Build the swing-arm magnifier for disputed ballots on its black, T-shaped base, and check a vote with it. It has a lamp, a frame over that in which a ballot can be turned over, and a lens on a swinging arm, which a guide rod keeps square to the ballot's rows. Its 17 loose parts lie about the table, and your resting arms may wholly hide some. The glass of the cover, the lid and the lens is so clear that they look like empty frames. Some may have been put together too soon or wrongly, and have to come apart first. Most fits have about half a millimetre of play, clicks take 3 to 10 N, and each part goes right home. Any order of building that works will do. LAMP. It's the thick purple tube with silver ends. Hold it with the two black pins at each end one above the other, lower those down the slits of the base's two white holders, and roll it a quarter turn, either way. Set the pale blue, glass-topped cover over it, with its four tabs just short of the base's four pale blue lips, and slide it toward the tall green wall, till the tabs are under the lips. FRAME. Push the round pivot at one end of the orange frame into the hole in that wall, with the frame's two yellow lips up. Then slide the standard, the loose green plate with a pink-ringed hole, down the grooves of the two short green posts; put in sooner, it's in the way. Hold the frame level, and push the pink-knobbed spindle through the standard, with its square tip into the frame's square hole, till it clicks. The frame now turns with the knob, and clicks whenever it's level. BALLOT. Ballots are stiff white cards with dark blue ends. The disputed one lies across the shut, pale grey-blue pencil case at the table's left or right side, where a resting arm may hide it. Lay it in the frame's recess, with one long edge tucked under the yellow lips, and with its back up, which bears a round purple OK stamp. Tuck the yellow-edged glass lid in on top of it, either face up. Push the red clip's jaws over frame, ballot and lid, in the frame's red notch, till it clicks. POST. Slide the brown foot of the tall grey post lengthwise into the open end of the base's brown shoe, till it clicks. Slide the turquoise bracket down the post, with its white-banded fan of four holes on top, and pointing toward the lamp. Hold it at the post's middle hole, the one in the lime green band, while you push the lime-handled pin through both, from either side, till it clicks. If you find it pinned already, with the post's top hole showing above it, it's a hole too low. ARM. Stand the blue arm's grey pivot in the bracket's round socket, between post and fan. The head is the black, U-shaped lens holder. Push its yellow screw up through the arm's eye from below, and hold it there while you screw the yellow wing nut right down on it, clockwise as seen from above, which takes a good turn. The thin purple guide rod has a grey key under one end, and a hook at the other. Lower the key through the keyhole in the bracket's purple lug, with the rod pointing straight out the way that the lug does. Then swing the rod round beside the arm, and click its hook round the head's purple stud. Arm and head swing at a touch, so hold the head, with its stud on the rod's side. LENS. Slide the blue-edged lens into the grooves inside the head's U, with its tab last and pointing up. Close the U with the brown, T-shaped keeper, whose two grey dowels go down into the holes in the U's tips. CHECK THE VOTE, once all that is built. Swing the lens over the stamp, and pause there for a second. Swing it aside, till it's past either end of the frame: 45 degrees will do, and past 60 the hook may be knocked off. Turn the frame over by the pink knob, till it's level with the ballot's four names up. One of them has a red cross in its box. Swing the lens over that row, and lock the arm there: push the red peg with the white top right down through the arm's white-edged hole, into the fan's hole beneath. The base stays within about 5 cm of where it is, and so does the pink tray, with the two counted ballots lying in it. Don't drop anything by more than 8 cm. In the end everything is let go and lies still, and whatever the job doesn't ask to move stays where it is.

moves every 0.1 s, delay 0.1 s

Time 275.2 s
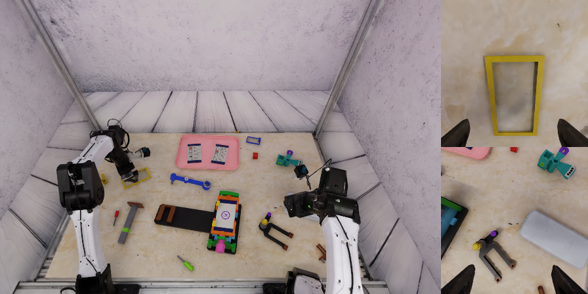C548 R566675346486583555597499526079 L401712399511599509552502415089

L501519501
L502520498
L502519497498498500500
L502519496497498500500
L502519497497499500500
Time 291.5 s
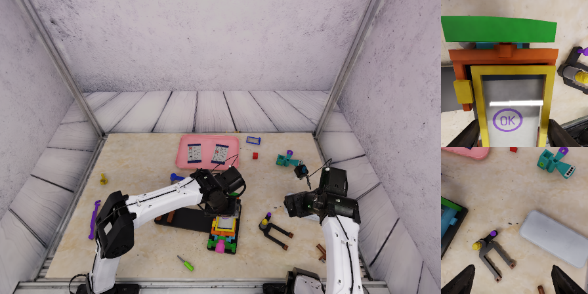C548 R566675346486583555597499525079 L506695342525596509596477485068

L493502499500501502500
L493502500
L493502500
L493502500
L493502500
L493502500
L493502500
L494502500
L494502500
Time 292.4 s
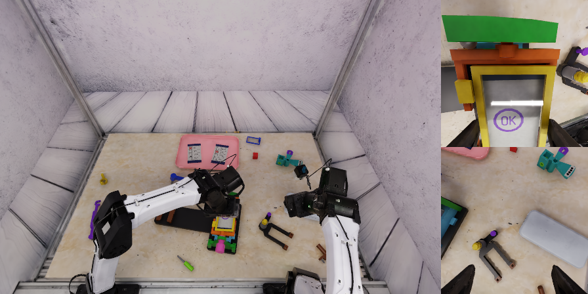C548 R566675346486583555597499525079 L506695342526596509596475485068

L495502500
L495502500
L495502500
L495502500
L495502500
L495502500
L496502499
L496502499
L496502500
L496502500
L496502499
L496502499
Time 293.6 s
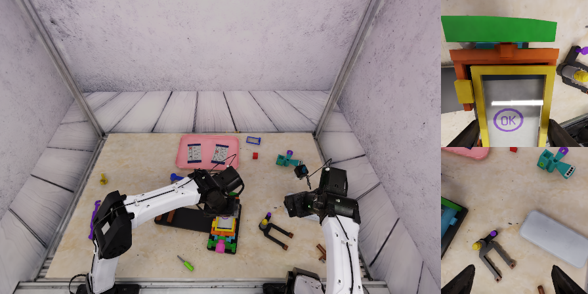C548 R566675346486583555597499525079 L506695342526596509596475484068

L496502500
L496502500
L496502499
L499499500500500500500
L502497501
L502497501
L502496501
L502496501500500499514
L502497501500499499511
L504496502501499498505
L508495504502499496500
L508495504502499496500
